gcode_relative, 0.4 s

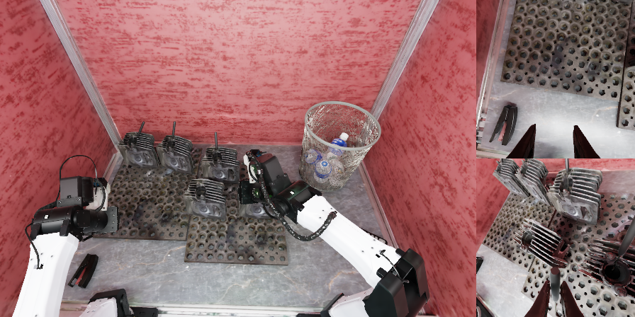R 317 -34 244, 54 52 -66, 38 -85 -35, 8. L 218 345 205, 48 8 -87, 16 -99 0, 35. Camera -134 -41 882, 67 2 -74, 3 -100 0

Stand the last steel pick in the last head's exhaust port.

T1 G91 G1 X19.3 Y17.8 Z18.2 A-1.6 B-9.9 C4.9 S0.0
T2 G91 G1 X0.0 Y0.0 Z0.0 A0.0 B0.0 C0.0 S35.7
